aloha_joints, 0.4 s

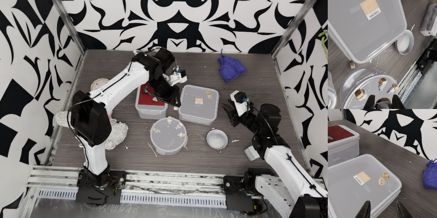R joints 2 53 20 12 -30 -20, 299 -207 166, 79 53 -32, 59 -79 16, 28. L joints -33 110 101 -70 31 0, 282 4 179, -18 -54 -82, -54 -65 54, 20. Camera -99 29 843, 47 3 -88, 5 -100 -1
[-0.580, 1.919, 1.771, -1.214, 0.549, 0.003, 0.22, 0.026, 0.934, 0.345, 0.212, -0.525, -0.350, 0.31]

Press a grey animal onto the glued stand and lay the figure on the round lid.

[-0.725, 1.801, 1.642, -1.221, 0.118, 0.801, 0.00, -0.097, 1.045, 0.410, 0.116, -0.712, -0.337, 0.30]
